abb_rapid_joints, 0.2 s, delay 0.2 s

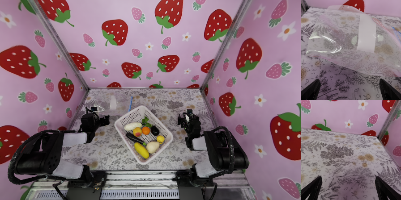R joints 0 92 15 60 2 -7, 374 -319 99, 95 -7 -29, -3 -99 13, 93. L joints 2 90 25 34 -1 -5, 385 308 71, 85 1 -52, 6 -100 8, 93. Camera -51 -55 796, 64 0 -77, -1 -100 0
T_ROB_R: MoveAbsJ [-0.5,92.1,14.7,60.0,1.6,-7.3], vmax, fine, tool0;
T_ROB_R: g_MoveTo 93.0;
T_ROB_L: MoveAbsJ [1.9,90.0,24.9,34.4,-0.6,-4.7], vmax, fine, tool0;
T_ROB_L: g_MoveTo 93.0;

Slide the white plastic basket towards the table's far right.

T_ROB_R: MoveAbsJ [3.0,79.9,18.5,37.3,1.5,-8.5], vmax, fine, tool0;
T_ROB_R: g_MoveTo 87.8;
T_ROB_L: MoveAbsJ [-2.8,81.7,32.8,13.5,-1.9,-4.1], vmax, fine, tool0;
T_ROB_L: g_MoveTo 90.7;
